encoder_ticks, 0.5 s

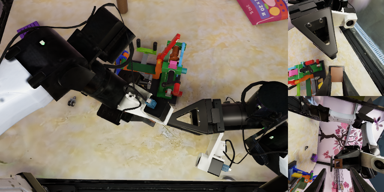R joints 28 60 21 38 -65 -103, 154 -45 237, -7 100 -1, -23 -1 97, 51. L joints -44 85 86 -68 35 70, 166 11 245, -16 -63 -76, -87 45 -19, 21. Camera -2 12 712, 41 1 -91, 1 -100 -1
2369,2730,2289,2484,1305,873,51,1546,3017,3026,1274,2446,2843,21

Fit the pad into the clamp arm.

2423,2782,2305,2522,1364,881,52,1546,3015,3026,1274,2446,2843,0
